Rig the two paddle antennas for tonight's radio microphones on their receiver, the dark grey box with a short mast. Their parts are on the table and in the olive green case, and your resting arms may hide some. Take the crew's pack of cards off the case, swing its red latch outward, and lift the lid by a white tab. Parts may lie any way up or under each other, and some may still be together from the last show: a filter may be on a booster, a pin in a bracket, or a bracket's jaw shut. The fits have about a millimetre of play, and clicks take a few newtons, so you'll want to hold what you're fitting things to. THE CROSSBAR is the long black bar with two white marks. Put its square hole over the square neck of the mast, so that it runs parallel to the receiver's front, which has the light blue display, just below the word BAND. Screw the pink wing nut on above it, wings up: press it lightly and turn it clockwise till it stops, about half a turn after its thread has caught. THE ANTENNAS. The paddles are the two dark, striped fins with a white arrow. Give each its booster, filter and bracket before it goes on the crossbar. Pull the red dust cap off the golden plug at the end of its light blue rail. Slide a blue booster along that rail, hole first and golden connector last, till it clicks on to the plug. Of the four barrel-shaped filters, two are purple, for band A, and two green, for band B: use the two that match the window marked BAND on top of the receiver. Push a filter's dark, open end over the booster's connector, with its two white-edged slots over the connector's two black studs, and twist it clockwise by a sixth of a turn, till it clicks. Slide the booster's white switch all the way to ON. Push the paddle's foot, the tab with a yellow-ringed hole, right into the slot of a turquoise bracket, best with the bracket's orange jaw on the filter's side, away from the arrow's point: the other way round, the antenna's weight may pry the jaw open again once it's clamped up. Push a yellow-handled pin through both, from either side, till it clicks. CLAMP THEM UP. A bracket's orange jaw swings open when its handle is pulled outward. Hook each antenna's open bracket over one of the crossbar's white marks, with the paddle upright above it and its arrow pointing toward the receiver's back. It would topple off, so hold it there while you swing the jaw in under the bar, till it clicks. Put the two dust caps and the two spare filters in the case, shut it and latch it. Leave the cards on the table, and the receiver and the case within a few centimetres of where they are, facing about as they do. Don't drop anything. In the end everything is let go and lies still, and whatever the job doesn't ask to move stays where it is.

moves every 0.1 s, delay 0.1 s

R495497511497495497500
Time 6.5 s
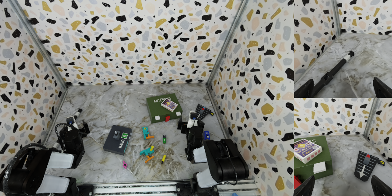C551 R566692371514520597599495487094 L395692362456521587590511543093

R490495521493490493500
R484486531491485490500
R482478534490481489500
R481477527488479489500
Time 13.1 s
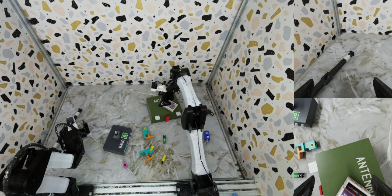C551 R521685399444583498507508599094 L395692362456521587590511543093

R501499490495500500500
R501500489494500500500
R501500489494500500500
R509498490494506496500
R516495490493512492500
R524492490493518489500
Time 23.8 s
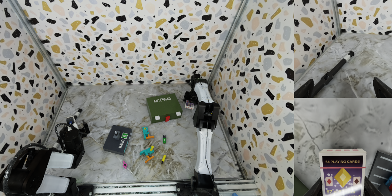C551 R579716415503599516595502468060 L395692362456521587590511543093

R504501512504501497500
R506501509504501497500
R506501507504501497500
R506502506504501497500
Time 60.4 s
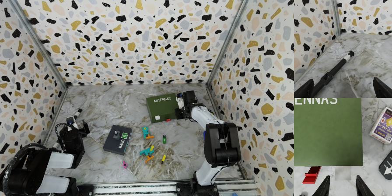C551 R553700383489587547598501521043 L395692362456521587590511543093

R498515506
R498513505
R498510504
R498508503
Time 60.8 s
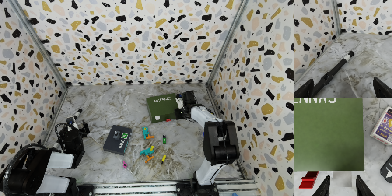C551 R553702384489587547598501521043 L395692362456521587590511543093

R498507502
R498507502499501500495
R498508502499501500495
R499507501499501500494
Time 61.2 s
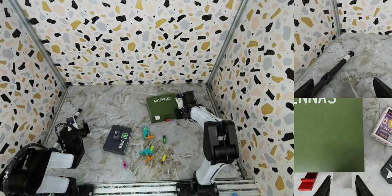C551 R553703385489587547598501521040 L395692362456521587590511543093

R499504501500501500494
R499501500500500500494
R499500500500500499494
R500500500500500499494
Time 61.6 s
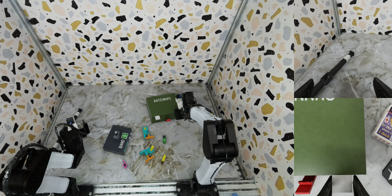C551 R553704385489588547598501520032 L395692362456521587590511543093

R500500500500500499494
R501500500500500500494
R500500500500500500495
R500500500500500500495
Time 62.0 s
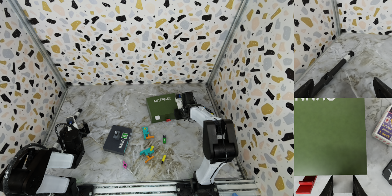C551 R553704385489588547598501520028 L395692362456521587590511543093

R501500500500500500507
hold
hold
hold
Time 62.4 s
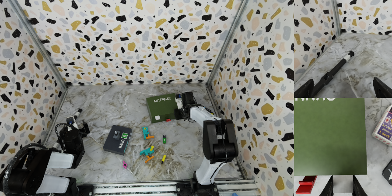C551 R553704385489588547598501520028 L395692362456521587590511543093

R499487505502500500500
R499475509505500501500
R497459516508500501500
R496445523511500502500
R494434532515501503500
R492427541519501504500
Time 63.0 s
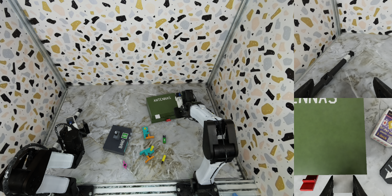C551 R553701386490588546598500521028 L395692362456521587590511543093

R493436538519501504500
R491435547521501505500
R490435554523501505500
R491442550522501505500
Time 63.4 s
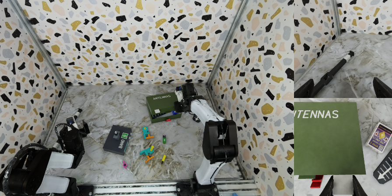C551 R552690391489586550598500521028 L395692362456521587590511543093

R490447555522501505500
R489453558521501505500
R488454566522501505500
R487460568521501505500
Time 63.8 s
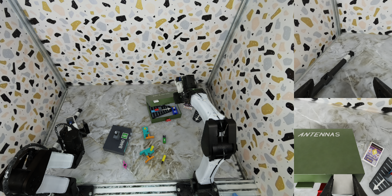C551 R549678402486579560598501522028 L395692362456521587590511543093

R490473553516501504500
R491483550514501503500
R491489551514501503500
R492492546512501502500
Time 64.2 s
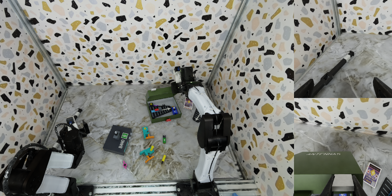C551 R546670417484569570598501522028 L395692362456521587590511543093

R493497545511501502500
R494502540508501502500
R494503539508502502500
R497504527505501501500
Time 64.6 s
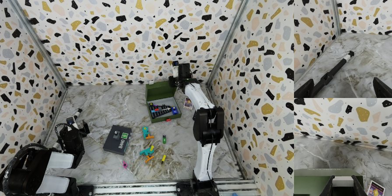C551 R543668430482561577598501522028 L395692362456521587590511543093

R498506522504501501500
R499507519503501501500
R499507521503501501500
R499507519503501501500
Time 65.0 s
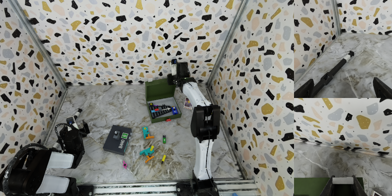C551 R542669436482557580598501522028 L395692362456521587590511543093

R500507516
R500506514502501500500
R500506514
R500506514502501500500
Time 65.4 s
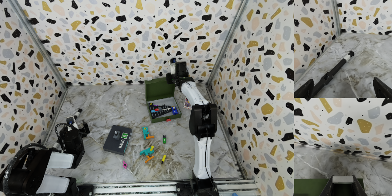C551 R541670440481555582598501522028 L395692362456521587590511543093

R501505513
R501505509
R502504507
R502503505
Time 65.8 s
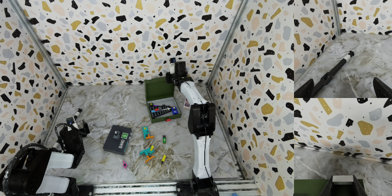C551 R540670442481554582598501522028 L395692362456521587590511543093

R502503505
R502503505501501500514
R502503505501501500514
R502502503500501500510
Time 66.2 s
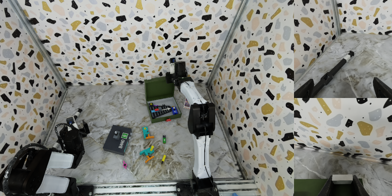C551 R541671443482553583598500521036 L395692362456521587590511543093

R501502501
R501502500
R500502498
R500502498
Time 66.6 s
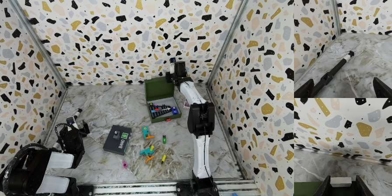C551 R541671444482552583598500521041 L395692362456521587590511543093

R500501498
R500502498
R500502498
R500501498
R500501498
R500502498
R500502498
R500501498
R500501498
R500501498
R500501498
R501501498
R502496490
R504491481
R504488466497500500540
R503486456496500500540
R501486465497499500533
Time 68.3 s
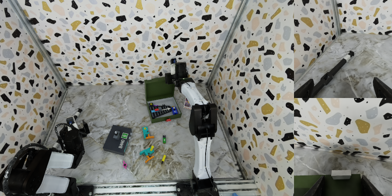C551 R542670438483555582598501520070 L395692362456521587590511543093

R495497468495499499512
R490507470492499499507
R486509469492499499500
R483500470494499499500
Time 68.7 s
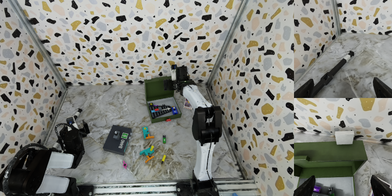C551 R542678426484568572598503520092 L395692362456521587590511543093

R485493472496500499500
R487491474497500499500
R489495473496501498500
R490499472495501498500
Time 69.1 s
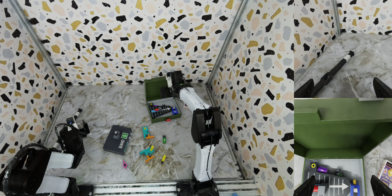C551 R537685414484579560598503521092 L395692362456521587590511543093

R491499474495501498500
R494492483
R496489488501501499500
R497487490502502499500
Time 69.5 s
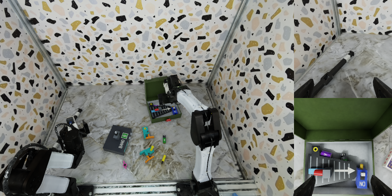C551 R535692404487587548598503521092 L395692362456521587590511543093

R496486491503501499500
R495486492503501499500
R496485495504501499500
R496484498505501500500
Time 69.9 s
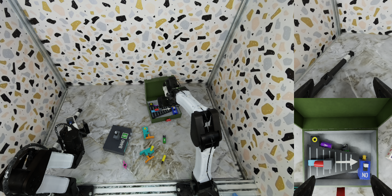C551 R534694399489590542598502521092 L395692362456521587590511543093

R497484500506501500500
R496484500506500500500
R496484500506500500500
R496483501506500501500
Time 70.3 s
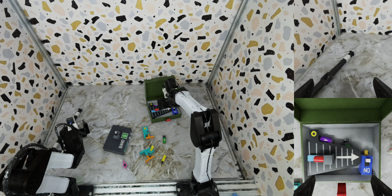C551 R534695396491592538598501521092 L395692362456521587590511543093

R497482504507501501500
R497481506508501501500
R497480508509501501500
R496480509509500501500
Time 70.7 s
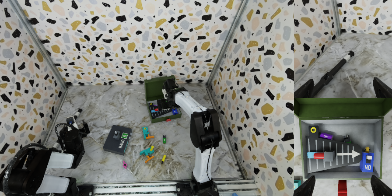C551 R534696394491593536598501520092 L395692362456521587590511543093

R496480509509500502500
R497480509509500502500
R497482509509500502500
R497487509507500501500
